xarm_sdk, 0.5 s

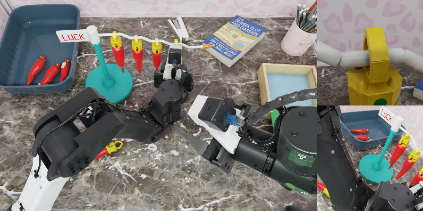R 173 -50 328, 55 77 -33, 83 -49 25, 47. L 456 -38 132, 100 -8 0, -8 -100 1, 23. Camera -2 3 716, 46 1 -89, 1 -100 0
right.set_servo_cartesian([172.8, -49.9, 327.7, 142.6, -65.5, 94.4])
right.set_gripper_position(450)
left.set_servo_cartesian([456.3, -38.4, 132.2, 99.4, -89.5, 75.7])
left.set_gripper_position(222)

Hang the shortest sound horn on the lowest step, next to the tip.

right.set_servo_cartesian([172.7, -49.9, 327.6, 142.7, -65.4, 94.3])
right.set_gripper_position(457)
left.set_servo_cartesian([453.5, -37.7, 130.1, 99.4, -89.5, 75.7])
left.set_gripper_position(378)
